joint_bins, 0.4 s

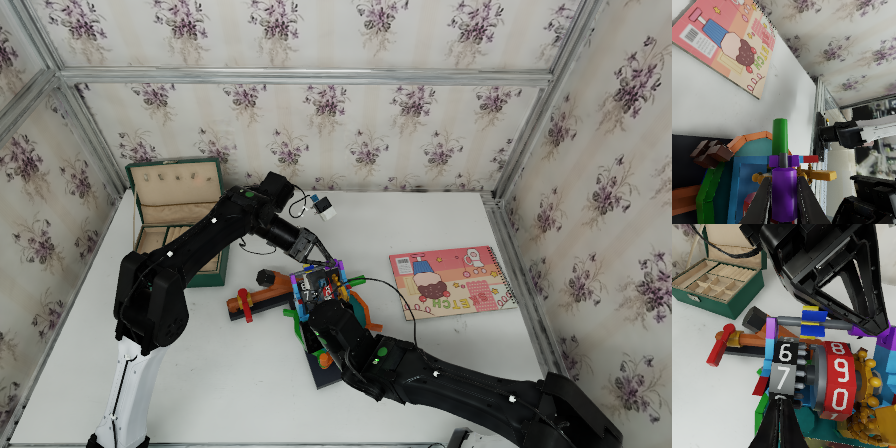R joints 54 75 42 0 23 18, 268 -27 163, 76 42 -49, 45 -89 -5, 0. L joints -28 133 122 -61 61 10, 370 -58 174, -27 -84 -46, -61 -22 76, 17. Camera -113 -62 867, 65 -1 -76, 0 -100 2

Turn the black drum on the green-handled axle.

128 128 127 129 128 127 0 128 128 128 128 128 128 0
